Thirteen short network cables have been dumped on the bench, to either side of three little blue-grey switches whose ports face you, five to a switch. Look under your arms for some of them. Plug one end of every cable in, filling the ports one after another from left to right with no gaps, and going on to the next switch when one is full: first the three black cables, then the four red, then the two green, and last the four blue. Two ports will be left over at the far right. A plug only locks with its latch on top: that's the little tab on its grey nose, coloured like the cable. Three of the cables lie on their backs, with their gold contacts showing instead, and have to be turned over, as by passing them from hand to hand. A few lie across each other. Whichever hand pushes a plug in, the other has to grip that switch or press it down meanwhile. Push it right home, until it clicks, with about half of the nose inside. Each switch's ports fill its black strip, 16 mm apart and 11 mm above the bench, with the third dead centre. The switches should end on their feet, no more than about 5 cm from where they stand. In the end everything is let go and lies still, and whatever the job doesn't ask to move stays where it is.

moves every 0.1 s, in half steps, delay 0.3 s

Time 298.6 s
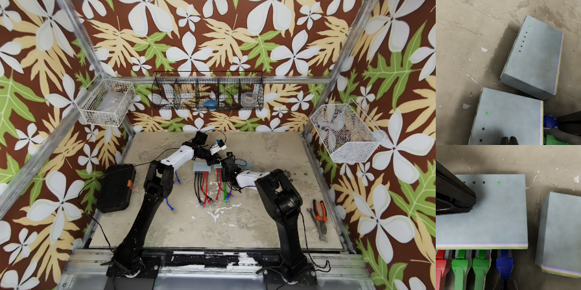C549 R513719385494577563600500508006 L505713399581559500520472406000

R503494489493496500500 L496438505512502493500
R502478487493496500500 L499412503514502489500
R501450478493496500500 L501384502515504491500
R500422469493496500500 L503354501516504488500
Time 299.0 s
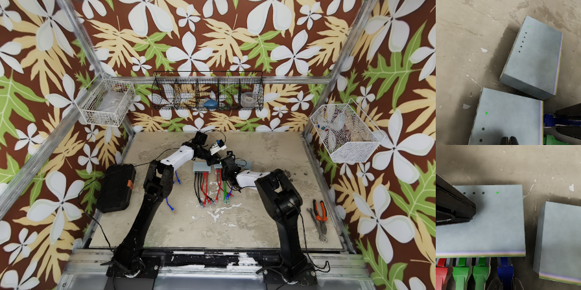C549 R513718386495576565600500507013 L505713399581558500520473406000

R501426474496496500500 L506356506518504487500
R504428479497492502500 L508350509521504485500
R509446476494486501500 L508354509521504485500
R517470478489472502500 L498372508521500488500
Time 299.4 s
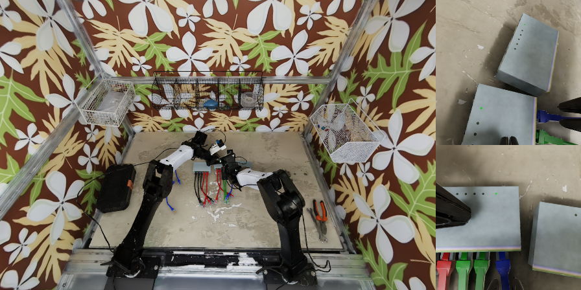C549 R514713385496576564600500507013 L505711397580559499521471407000

R518480487490460506500 L489386509519494489500
R523490496489450509500 L467396511517482494500
R519498496489442509500 L448404517517470497500
R508498493490434511487 L432406527520458498525
